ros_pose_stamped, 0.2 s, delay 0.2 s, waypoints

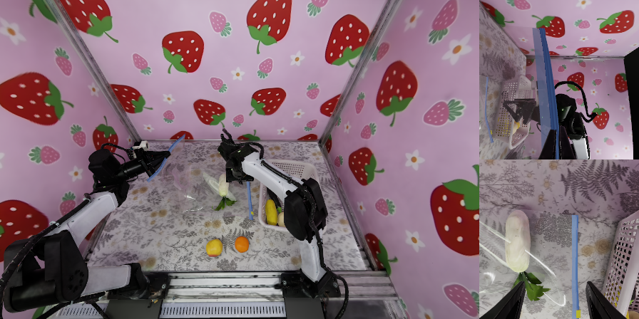R 387 -57 138, 34 -1 -94, 3 -100 3, 67. L 380 213 307, 56 -83 -1, 1 0 100, 3. Camera -51 -55 796, 64 0 -77, -1 -100 0
right_pose: {position: {x: 0.3865, y: -0.0573, z: 0.1380}, orientation: {x: 0.985, y: 0.018, z: 0.172, w: 0.010}}
right_gripper: {position: 0.0668}
left_pose: {position: {x: 0.3796, y: 0.2129, z: 0.3074}, orientation: {x: 0.678, y: 0.211, z: 0.202, w: 0.675}}
left_gripper: {position: 0.0029}

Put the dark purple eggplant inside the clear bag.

right_pose: {position: {x: 0.3777, y: -0.1005, z: 0.1566}, orientation: {x: 0.984, y: 0.028, z: 0.178, w: 0.003}}
right_gripper: {position: 0.0667}
left_pose: {position: {x: 0.3800, y: 0.2130, z: 0.3075}, orientation: {x: 0.677, y: 0.212, z: 0.202, w: 0.675}}
left_gripper: {position: 0.0000}
